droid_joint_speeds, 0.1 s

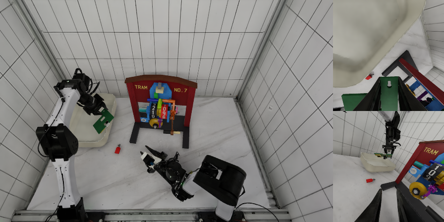R joints 58 101 24 81 11 -26, 253 32 157, 69 72 5, 64 -64 43, 28. L joints 2 130 134 -81 20 -44, 486 272 163, 23 -33 -92, 66 -64 39, 32. Camera -120 -62 880, 64 0 -76, 0 -100 0

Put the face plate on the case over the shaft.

[0.00, 0.00, 0.00, 0.00, 0.00, 0.00, 0.69, -0.18, -0.22, -0.29, -0.13, 0.11, -0.52, 1.00]
